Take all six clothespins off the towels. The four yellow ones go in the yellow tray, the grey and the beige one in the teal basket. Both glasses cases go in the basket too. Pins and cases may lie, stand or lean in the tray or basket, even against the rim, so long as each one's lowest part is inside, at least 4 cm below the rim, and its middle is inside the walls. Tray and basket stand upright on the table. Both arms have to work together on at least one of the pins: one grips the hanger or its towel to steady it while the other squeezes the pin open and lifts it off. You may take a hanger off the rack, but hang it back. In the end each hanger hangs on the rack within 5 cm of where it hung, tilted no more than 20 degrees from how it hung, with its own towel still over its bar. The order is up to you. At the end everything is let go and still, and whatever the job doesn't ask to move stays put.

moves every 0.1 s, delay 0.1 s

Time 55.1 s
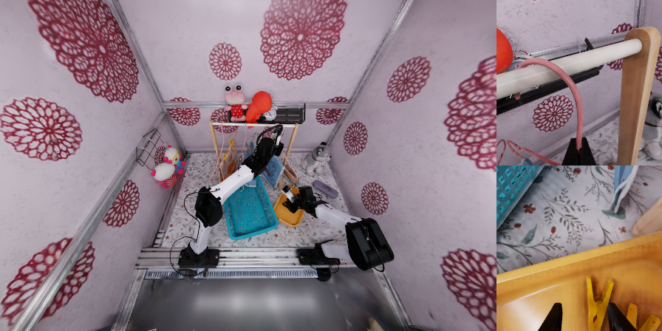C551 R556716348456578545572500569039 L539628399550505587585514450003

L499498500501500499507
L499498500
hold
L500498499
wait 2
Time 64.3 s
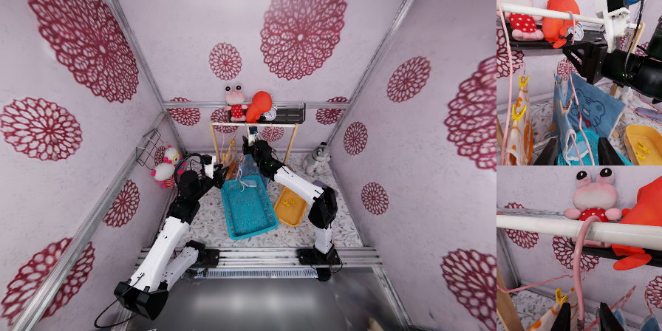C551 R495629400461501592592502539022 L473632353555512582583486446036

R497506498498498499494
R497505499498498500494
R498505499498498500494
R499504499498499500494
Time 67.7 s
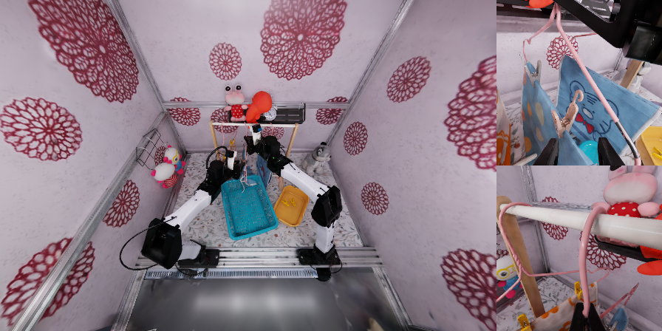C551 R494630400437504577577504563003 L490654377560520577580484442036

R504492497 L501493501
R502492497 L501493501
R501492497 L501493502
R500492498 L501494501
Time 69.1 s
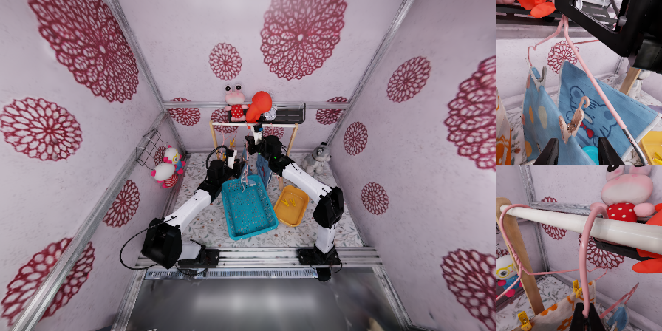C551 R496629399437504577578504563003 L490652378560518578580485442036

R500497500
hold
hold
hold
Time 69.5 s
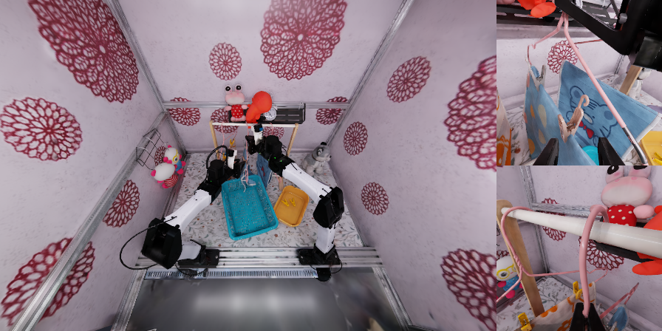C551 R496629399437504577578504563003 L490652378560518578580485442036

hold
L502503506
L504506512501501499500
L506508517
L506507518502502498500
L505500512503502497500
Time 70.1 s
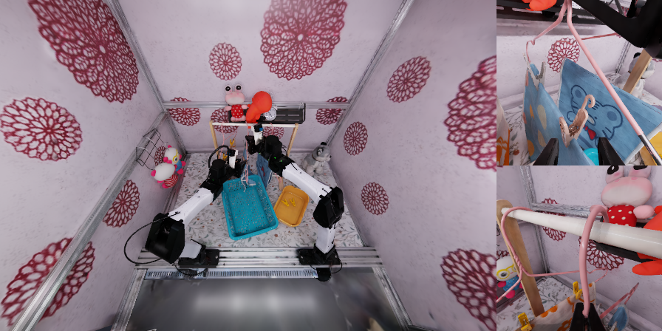C551 R496629399437504577578504563003 L492655381560519578580484442036

L502494506503502497500
L503492507503501498500
L505494509
L507496512
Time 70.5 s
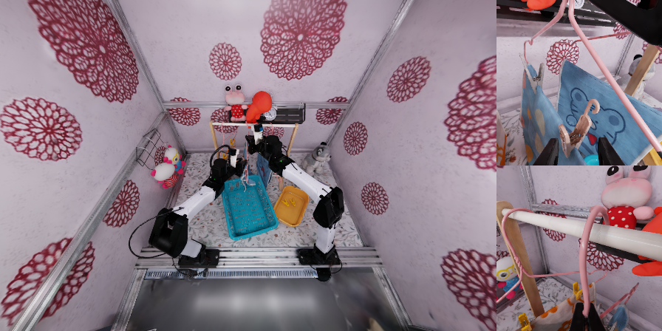C551 R496628399437503577578503563003 L493655384560516578580484442036

L505500509
L506500507
L506500506
L507499507
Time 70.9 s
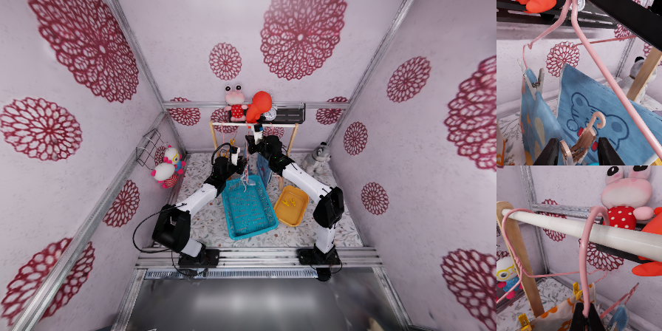C551 R496628399437503577578503563003 L494655386560516578580484442036

L506500508
L506500507
L505500504500501500484
L503500503500500500484
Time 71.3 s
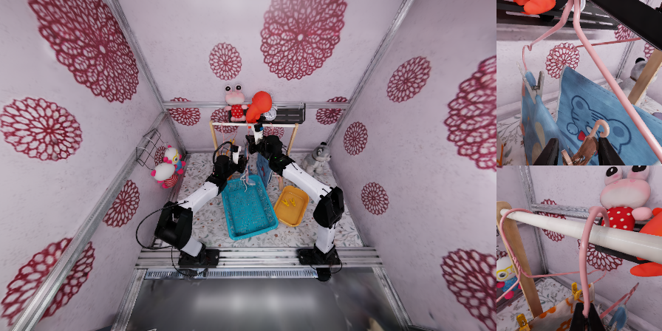C551 R497628400437503578578503563003 L496655389561516578579484441033

L502501502500500500491
L501502501
L501502501
L501502501
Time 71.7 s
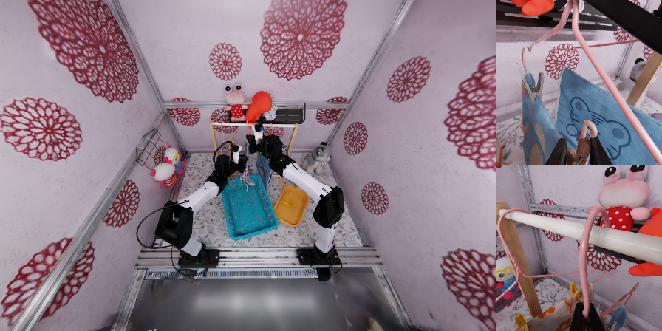C551 R497628400437503578578503562003 L496654389561515578579484441023

L501502501
L501502501
hold
hold
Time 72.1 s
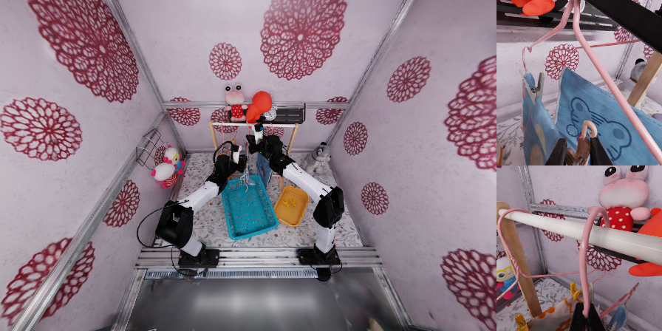C551 R497628400437503578578503562003 L496655389561515578579484441022

hold
hold
L504499496498508500500
L507497493498517501500
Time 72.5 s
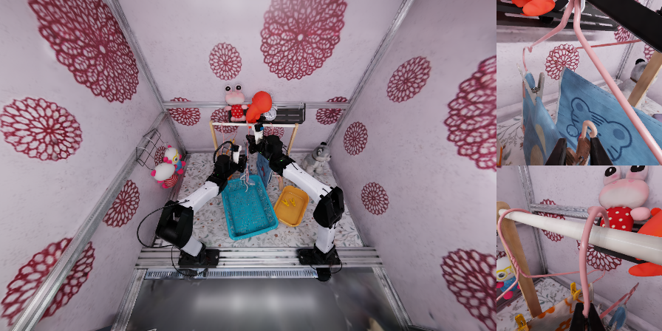C551 R497628400437503578578503562003 L496655389561515578579484441022

L505492494498516501500
L503487494498514501500
L501483495500509500500
L500480496501506500500
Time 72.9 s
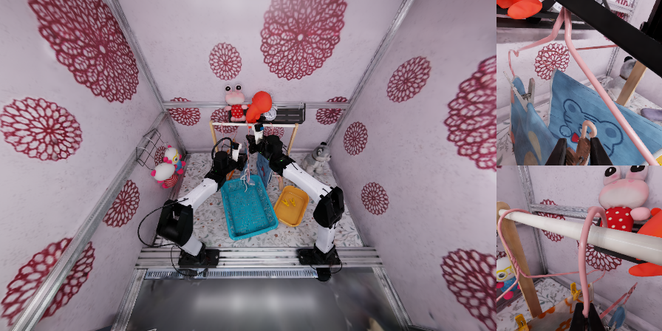C551 R497628400437503578578503562004 L497652389568516571573483434022

L499486497501504500500
L497494497
L496499498
L496499498
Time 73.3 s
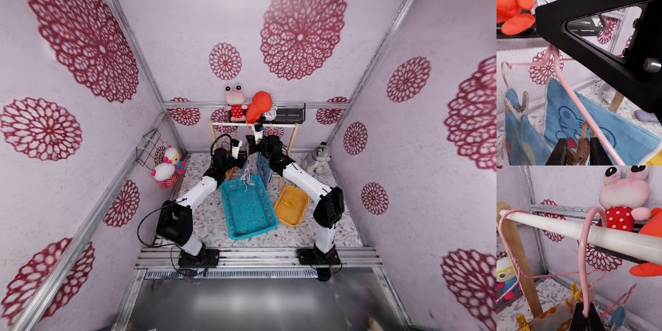C551 R497628400437503578578503563004 L498648389571515569570483431022

L496498498
L495498498
L496497499
L497496498
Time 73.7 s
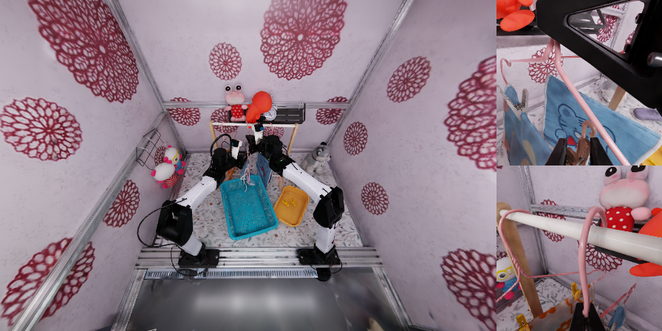C551 R496628400437503578578503563003 L498649389571516568570482431022

L499495498
L500495498
L499495498
L499495499
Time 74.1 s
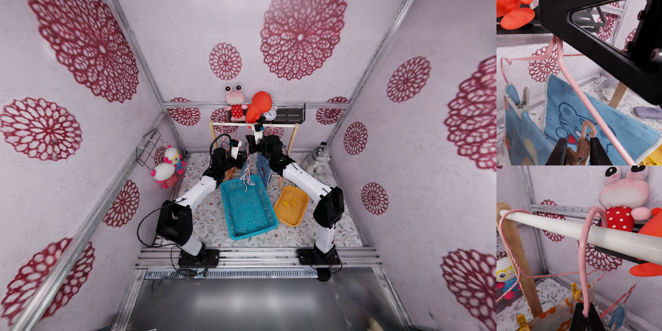C551 R496628400437503578578503563003 L498649389572517568570483430022

L499495499
L499496499
L500497499
L500499500
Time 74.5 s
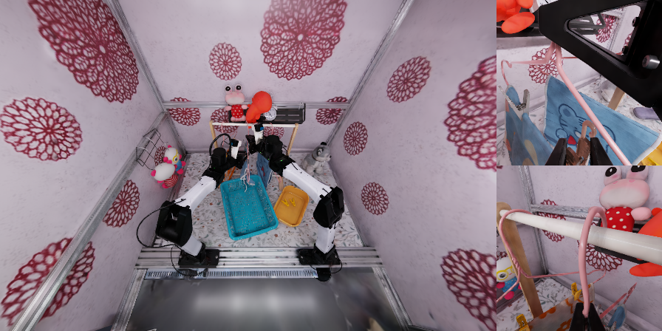C551 R496628400437503578578503563003 L497648388572516568570483430022

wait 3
L493500494
L486499488499501501500
L477501481497499502500
L473507477494498503500
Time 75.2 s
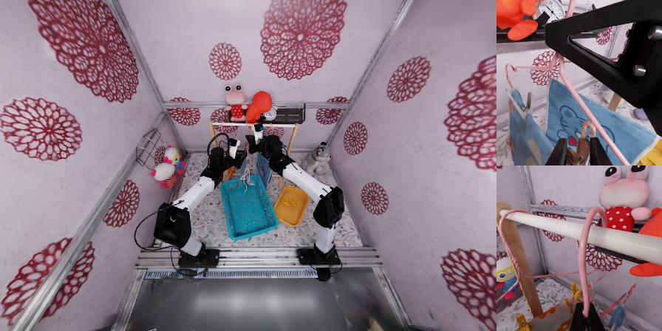C551 R496628400437503578578503563003 L495645387571514569570484431022

L475517465488494508500
L479524455483491512500
R501501501500502500500 L481524438480486516500
R503501503500503500500 L482523426478482520500
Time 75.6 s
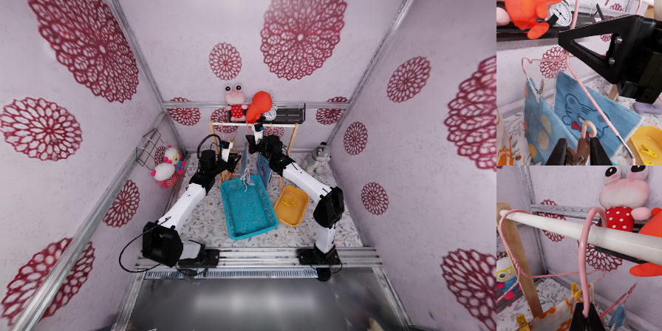C551 R496628400437503578578503563003 L485640373565522573576485437022

R505501504499509501500 L484522419477480521500
R507501506499515501500 L480523420477477522500
R506502506499521502500 L487532432478477521500
R506502506498524502500 L494543441478477521500
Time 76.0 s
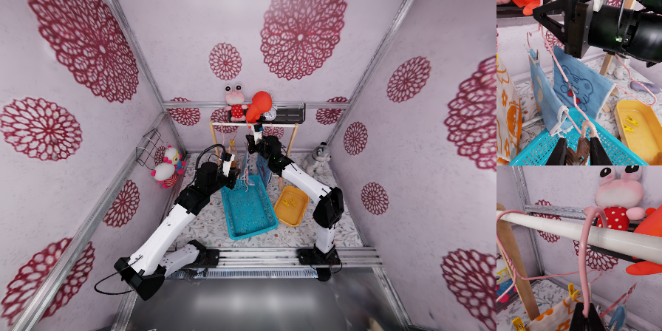C551 R496628399444503583583503556003 L487636345553540575584489446022

R506502507498524503500 L505568470478481518500
R505502508498524503500 L512583496479484515500
R503508510498520502500 L511593519482485513500
R498518511497516501500 L514596525484488512500
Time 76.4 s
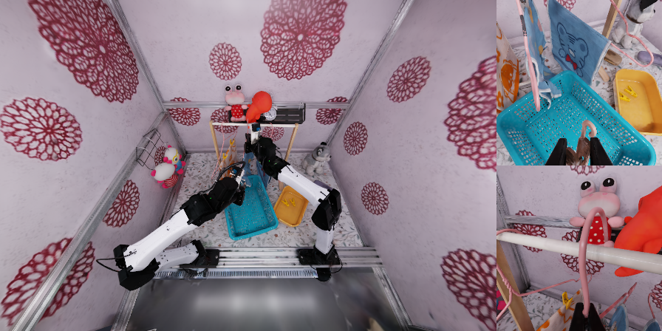C551 R496623398458499591591506542003 L492651336540559570589492455022

R497528511496510499500 L515589529488490508500
R496531511495506498500 L516582532491491506500
R498526510496504498500 L514572534494492503500
R498524509497503498500 L514565533496495502500
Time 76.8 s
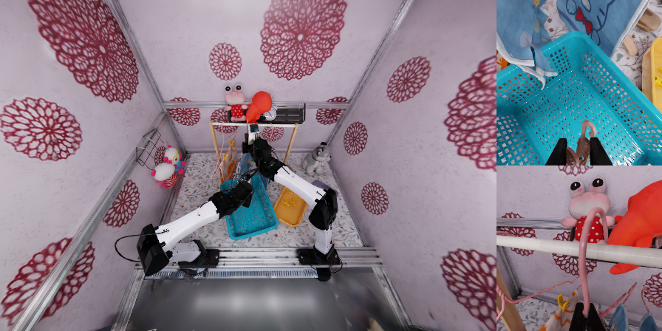C551 R496624398466499594594506534003 L497680343527574562593497463022

R497524509497502498500 L513559532499497500500
R496524509497502498500 L513557532
R496524509497502498522 L511560530500499500500
R496524509497502498522 L509561529500499501500
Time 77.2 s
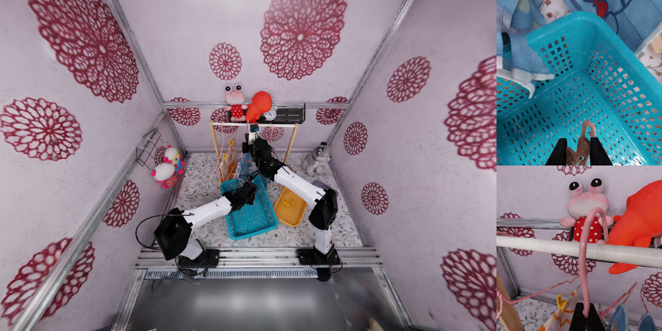C551 R496624398467499594594507533010 L500699355523576561594497467022

R497524508496502498514 L503555520498499503500
R497522506496501497500 L498548512497499504500
R498515503497501498500 L496532504497500504500
R500507501 L496522500498500503500
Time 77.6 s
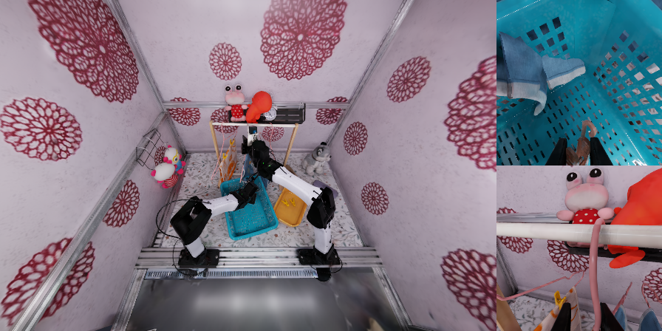C551 R495629400468501595594506532024 L502711360521577560595498468022

L495518497498500503517
L494518496497500503517
L493519495497500504510
L492520494496499504500
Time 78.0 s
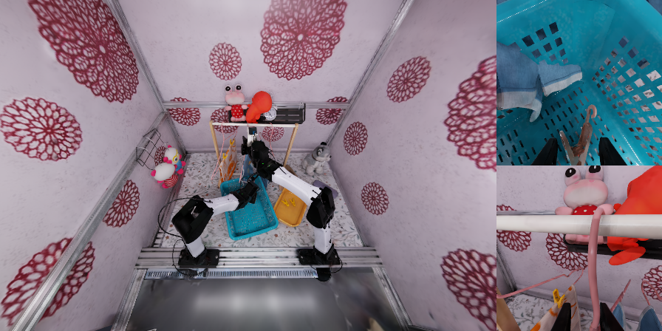C551 R495630400468502595595506531024 L502711361523576561595498468038

L493518494496499504500
L495512496498499503500
L497505498
L498501499
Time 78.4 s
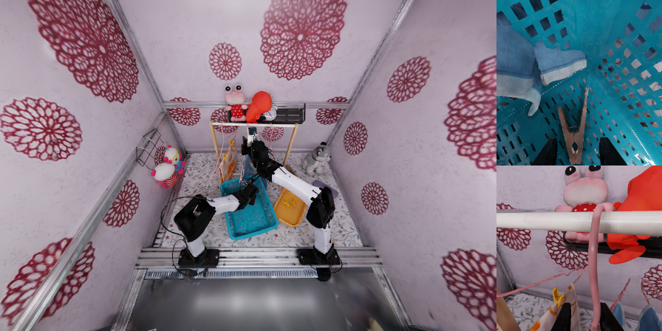C551 R495630400468503595595506531024 L501716360520579558595500468039

hold
hold
R500498499
R500498499
R500498499
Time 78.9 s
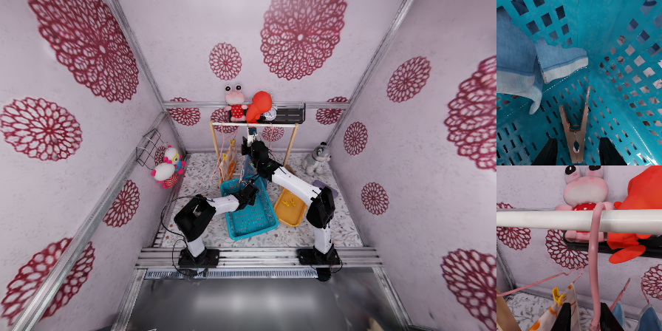C551 R495630400468503595595506531024 L501716360520579559595500468039

hold
hold
hold
hold
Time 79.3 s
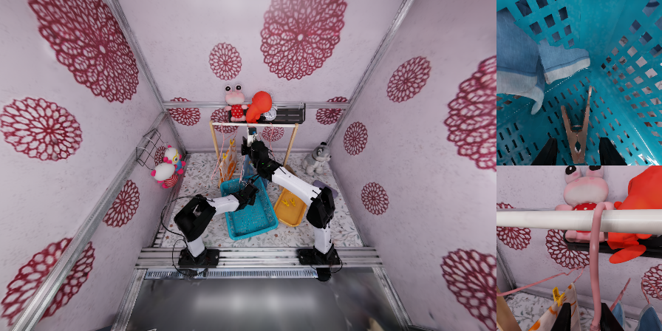C551 R495630400468503595595506532024 L500716360519579559595500469039

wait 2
R505497490 L496495490497499502500
R510495480501501501500 L491489481495498504500
R516491468 L492468470496498504500
R520478459505501505500 L497445463500499502500
R523477459506500506500 L502427463506501499500
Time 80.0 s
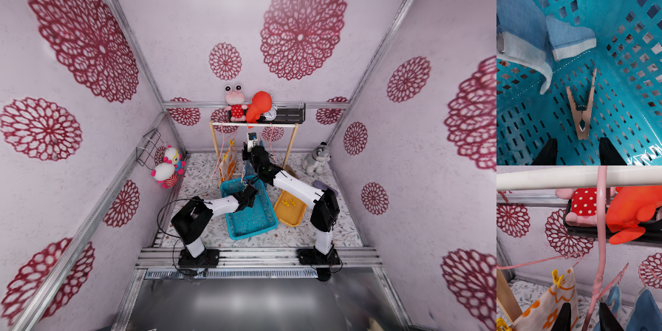C551 R497636392468508594595503532024 L498711352515582555595503469039

R523482463505500506500 L502421465511503496500
R520501483500500504518 L496422462517507494487
R515518501495500502518 L492424459522511493487
R510528516490500500510 L487424461525517491492
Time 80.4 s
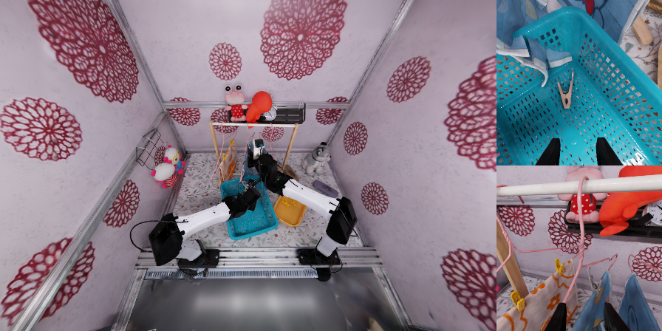C551 R503636383467507594594505533036 L501688342525572565593500463030

R508534523486500498500 L484426466527522491500
R507537528483501497500 L478428488527524491500
R502538530482500496500 L477429505527526489500
R500534529483500497500 L472434526525524490500
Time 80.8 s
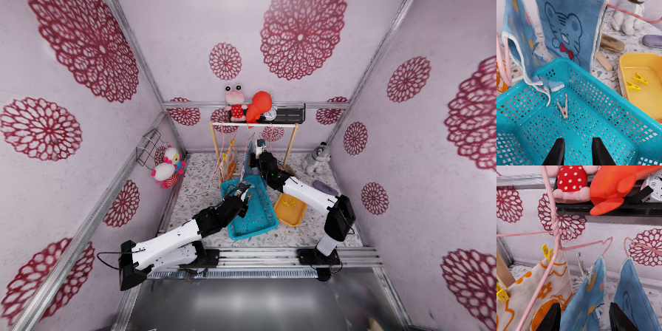C551 R506644389469519593595507530041 L494665333546549574585500447026

R501530530485500498500 L473439533524524490500
R500523529489500499500 L473444539523523492500
R499518528493500500500 L474441541523523492500
R498514526496499500500 L475437544524522493500
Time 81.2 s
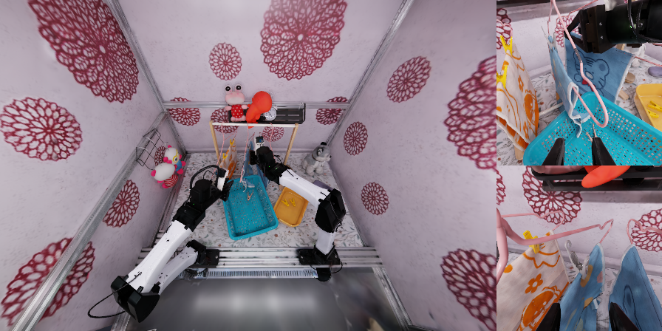C551 R506652398471532590596508528041 L475651349552531579583501445026

R496511526 L473434545525521493500
R497509526 L471436545525519494500
R498507526500500501500 L467435544525517495500
R499505519 L473442542523514497500
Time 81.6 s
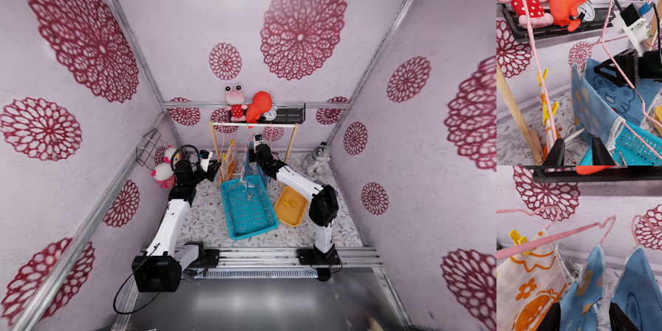C551 R505656405471534589596509528041 L458639373560516578579501439026

R500502513 L478451539519510499500
R500500508 L497464531514508500500
R500498507 L509473527511505500500
R500498507 L519479519508505501500
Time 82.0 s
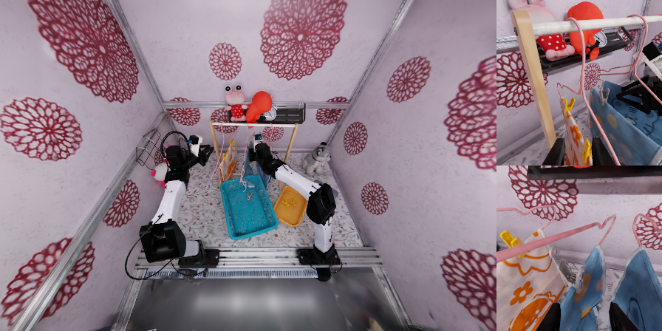C551 R505658406471535589596509528041 L451632386563507578577505437026

R500498507 L523483515507506501500
R500499506 L517484507506505501500
R501502504 L509484503506503501500
R500503502 L503485499506501501500
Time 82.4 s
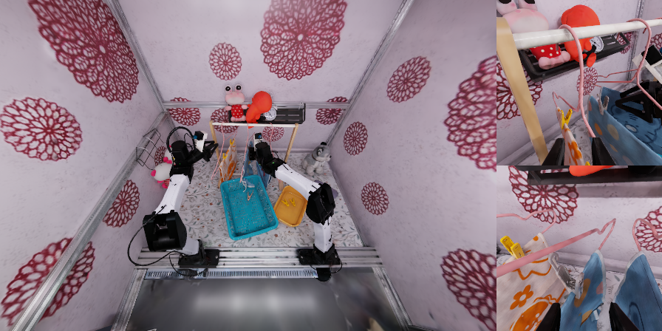C551 R505657408470534589596510528041 L457632391566506575575506434026

L503485499506501501500
L504485498506502501500
L504485498506502501500
L504487498505502501500
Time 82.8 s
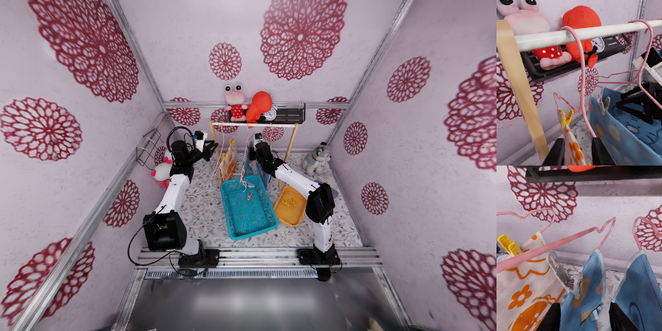C551 R505657408470534589596510528041 L457631391566505575575507434026

L503491498504502500500
L502496498
L501499499
hold
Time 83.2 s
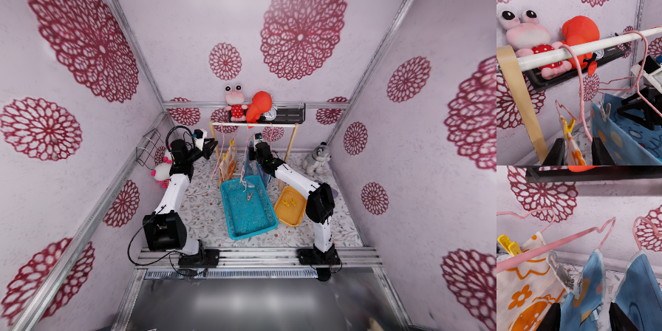C551 R505657408470534589596510528041 L457627391566502575575510434026

L501502499
L501502499
L500502500
L500502500
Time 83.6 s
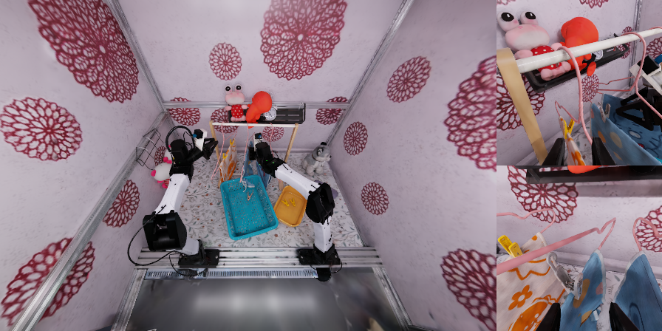C551 R505657408470534589596510528041 L457627391566502575574511434026

L500502500
L500502500
L500502500
L500502500
R494501504501502502500 L500502500
R488502508503503504500
R485502512504504506500 L500502500
R483499512505505508500 L500502500
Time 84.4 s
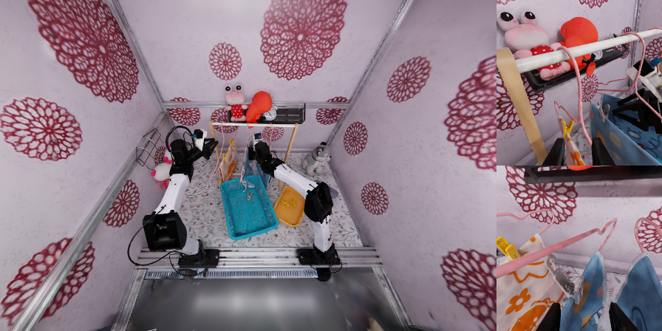C551 R504659410471533590596510527041 L457627391566502575574510434026

R487493506505504508500
R492487502504503507500
R496486505503502505500
R497488510503502504500
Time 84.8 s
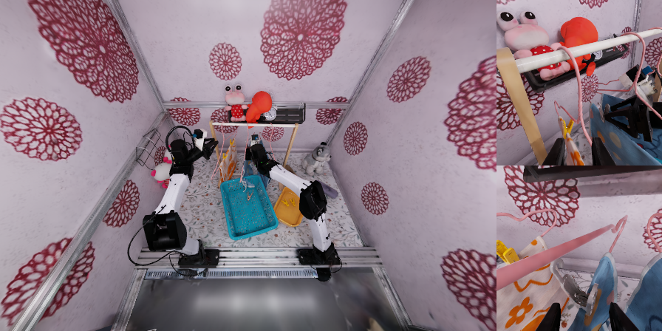C551 R500661413472529591596513525041 L457627391566502575574510434026

R496492512502502503500
R498498509
R499500507
R500499507
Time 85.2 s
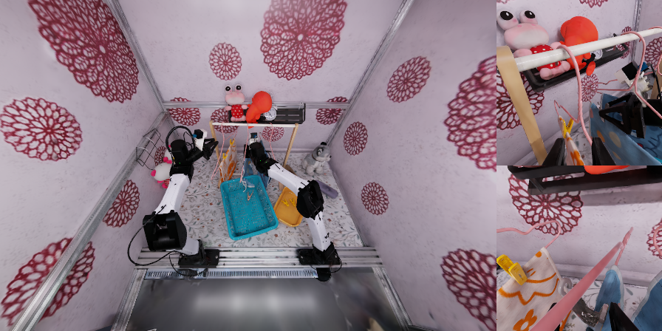C551 R498659415471526592596514526041 L457628391566502575574510434026

R500498508
R499500509
R501502508
R502503505498501500479
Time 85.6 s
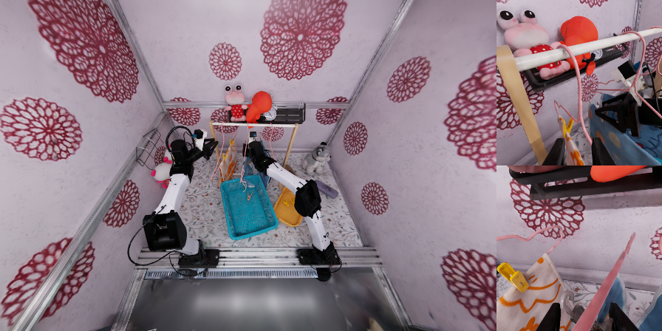C551 R497658418471525593595515526041 L457628391566502575574510434026

R503503503498501500479
R503502501498501500488
R502501501
R502501501
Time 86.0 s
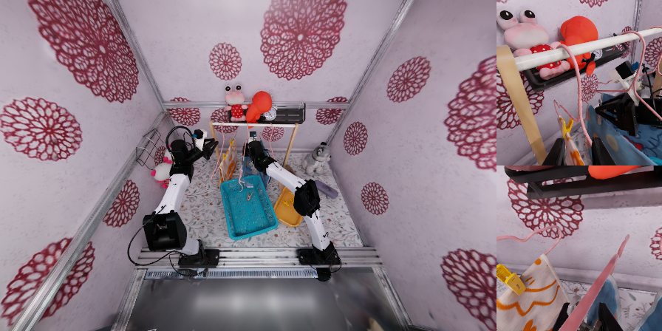C551 R497659418472525592596515525023 L457628391567502575574510434026

R502501501
R502501500
R502501500
hold
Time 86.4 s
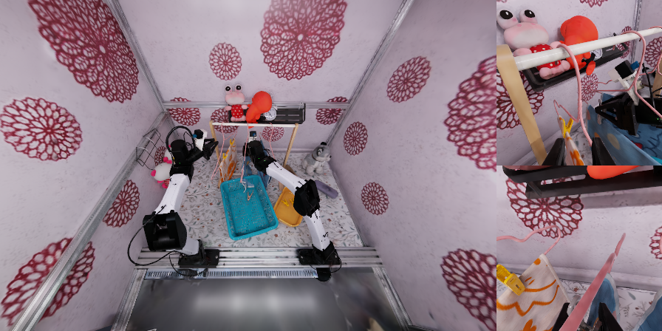C551 R497659419472526592596515525023 L457628391567502575574510434026

hold
hold
hold
hold
